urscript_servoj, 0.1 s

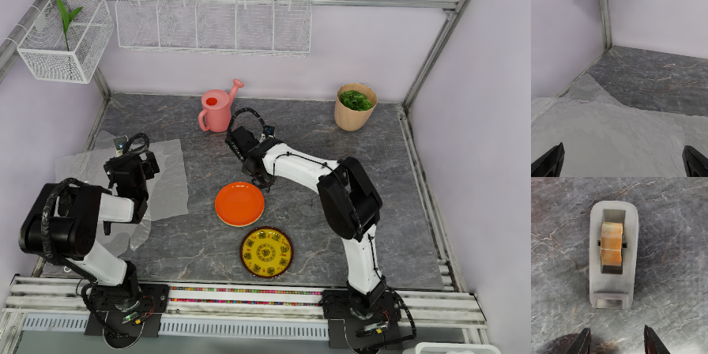R joints 45 116 88 -42 26 52, 377 -36 78, 53 -10 -84, -21 -98 -2, 41. L joints -1 89 21 49 -25 -5, 381 364 99, 87 39 -31, 40 -92 -4, 92. Camera -184 -35 901, 54 -1 -84, 3 -100 3
servoj([0.7862, 2.0166, 1.5284, -0.7257, 0.4622, 0.9073]) # right
rq_move(142) # right
servoj([-0.0224, 1.5545, 0.3745, 0.8526, -0.4321, -0.0879]) # left
rq_move(0) # left

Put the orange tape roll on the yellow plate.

servoj([0.7759, 2.1033, 1.6434, -0.6992, 0.6040, 0.8958]) # right
rq_move(140) # right
